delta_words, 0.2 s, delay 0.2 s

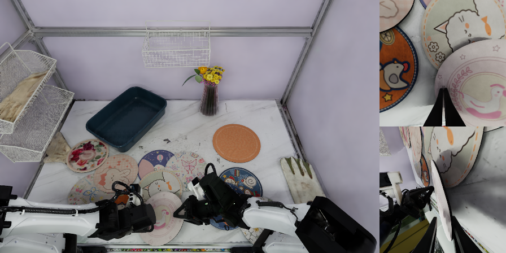R -38 759 249, -81 58 -1, 58 81 -5, 24. L -174 800 253, 13 91 40, 99 -13 -3, 0. Camera 824, 0 76 64, 100 0 0

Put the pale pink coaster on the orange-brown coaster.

R left 14 up 14 away 4 tipaway 2 ccw 1 tipleft 5 close 24 L right 3 up 3 near 2 tipnear 1 tipright 1
